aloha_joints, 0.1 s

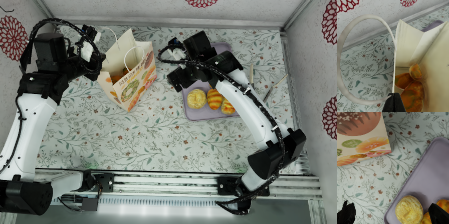R joints 30 108 105 -60 -8 -7, 380 -44 213, 34 36 -87, 66 -75 -5, 92. L joints -3 82 76 -35 21 18, 402 222 275, 69 -41 -60, -52 -85 -2, 2. Camera 35 1 874, 29 0 -96, 2 -100 1
[-0.051, 1.433, 1.328, -0.606, 0.373, 0.315, 0.02, 0.531, 1.883, 1.824, -1.048, -0.147, -0.117, 0.99]

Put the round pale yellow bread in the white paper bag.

[-0.051, 1.433, 1.328, -0.606, 0.373, 0.315, 0.00, 0.501, 1.998, 1.864, -1.245, -0.087, -0.147, 1.00]
